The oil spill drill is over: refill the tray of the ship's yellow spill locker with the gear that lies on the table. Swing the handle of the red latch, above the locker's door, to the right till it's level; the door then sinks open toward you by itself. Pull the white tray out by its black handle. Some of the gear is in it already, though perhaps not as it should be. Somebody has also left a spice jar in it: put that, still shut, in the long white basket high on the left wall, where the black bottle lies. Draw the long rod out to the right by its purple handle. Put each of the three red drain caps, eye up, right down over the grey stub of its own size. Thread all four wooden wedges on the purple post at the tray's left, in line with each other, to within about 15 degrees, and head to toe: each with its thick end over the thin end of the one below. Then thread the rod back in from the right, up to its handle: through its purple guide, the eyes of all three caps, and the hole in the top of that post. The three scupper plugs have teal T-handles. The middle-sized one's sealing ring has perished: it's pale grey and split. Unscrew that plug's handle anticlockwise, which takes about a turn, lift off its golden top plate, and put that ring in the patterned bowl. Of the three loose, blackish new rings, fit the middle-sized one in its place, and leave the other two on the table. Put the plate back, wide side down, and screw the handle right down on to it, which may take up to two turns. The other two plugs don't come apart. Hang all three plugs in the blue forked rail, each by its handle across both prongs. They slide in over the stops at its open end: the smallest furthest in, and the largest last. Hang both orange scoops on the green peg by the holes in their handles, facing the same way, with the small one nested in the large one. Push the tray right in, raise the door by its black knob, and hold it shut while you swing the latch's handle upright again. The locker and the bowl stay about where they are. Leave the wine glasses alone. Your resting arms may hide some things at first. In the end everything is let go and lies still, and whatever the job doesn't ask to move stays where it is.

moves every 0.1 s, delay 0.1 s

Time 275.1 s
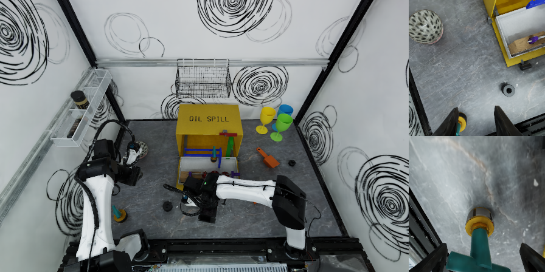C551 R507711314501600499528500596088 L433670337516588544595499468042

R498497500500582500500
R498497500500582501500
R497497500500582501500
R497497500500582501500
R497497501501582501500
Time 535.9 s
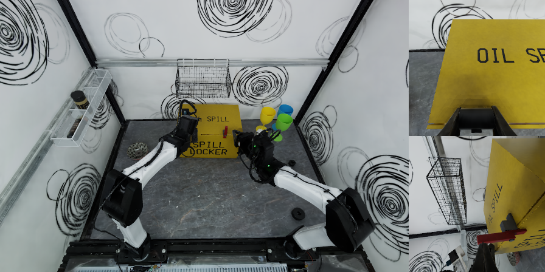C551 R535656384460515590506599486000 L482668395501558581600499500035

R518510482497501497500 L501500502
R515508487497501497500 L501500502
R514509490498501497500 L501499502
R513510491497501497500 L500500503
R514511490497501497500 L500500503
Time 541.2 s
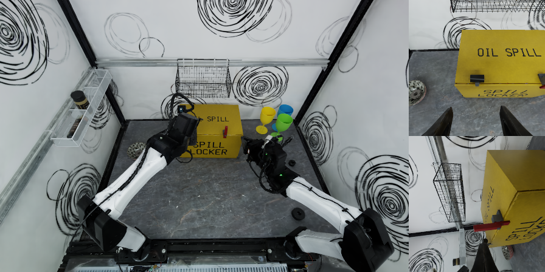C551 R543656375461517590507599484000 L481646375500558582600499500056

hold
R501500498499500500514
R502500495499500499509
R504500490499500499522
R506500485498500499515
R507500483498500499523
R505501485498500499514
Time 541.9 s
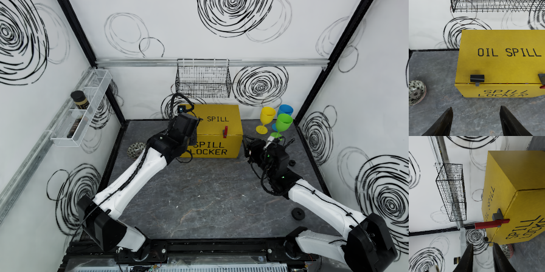C551 R544655373461516591507599485028 L481646375500558582600500500056

R503504489497500499507
R503506491497500498512
R503506492497501498512
R503505492497501499506
R503503492498500499508
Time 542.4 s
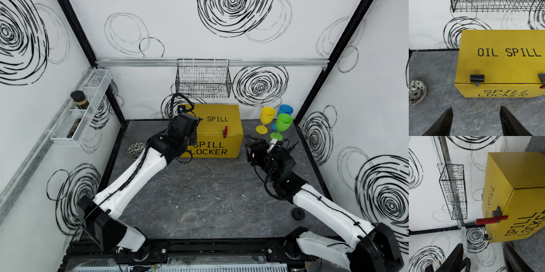C551 R546654369461516591507599485049 L481646375500558582600500500056

R502502491498500499508
R502503492498500499507
R501502494
R500504496
R499505497
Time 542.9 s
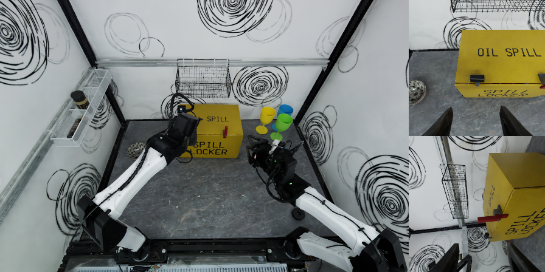C551 R548653367461516591507599486059 L481646375500558582600500500056

R499504497
R499504497
R499503497
R500501498
hold
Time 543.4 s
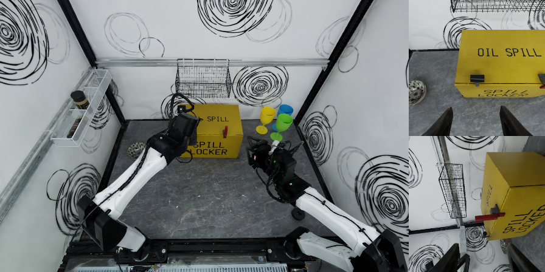C551 R547654367461518590508598484059 L481646375500558582600500500056

hold
hold
hold
hold
hold
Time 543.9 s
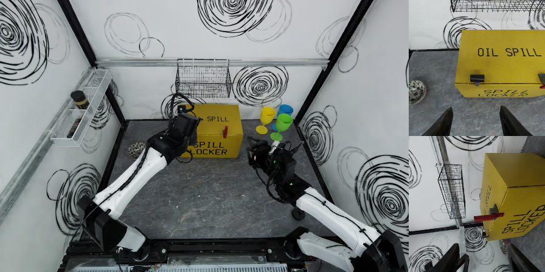C551 R547654366461518590508598483059 L481646375500558581600500500056

hold
hold
hold
hold
hold
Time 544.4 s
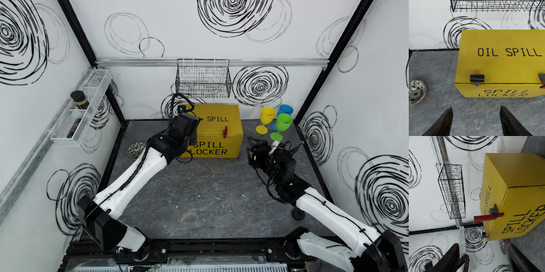C551 R547654366461518590508598483059 L481646375500558581600500500056

hold
hold
hold
hold
hold
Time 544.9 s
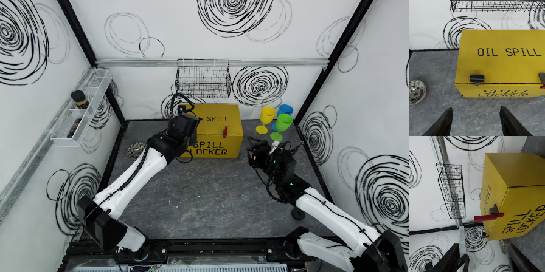C551 R547654366461518590508598483059 L481646375500558581600500500056

done
